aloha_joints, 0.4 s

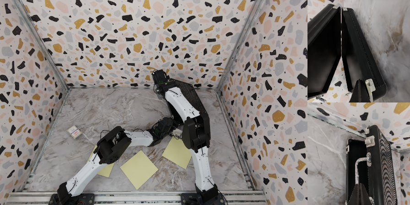R joints 23 129 123 -49 28 -6, 548 -156 186, 66 -23 -72, 16 -89 44, 0. L joints -55 147 101 25 -9 85, 422 -226 42, 67 -64 -37, -29 22 -93, 0. Camera -125 -54 887, 64 -2 -77, -1 -100 2
[-0.958, 2.570, 1.758, 0.430, -0.163, 1.484, 0.00, 0.406, 2.246, 2.146, -0.857, 0.490, -0.100, 0.00]

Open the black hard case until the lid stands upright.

[-0.958, 2.575, 1.753, 0.401, -0.161, 1.491, 0.00, 0.429, 2.294, 2.065, -0.779, 0.576, -0.127, 0.00]
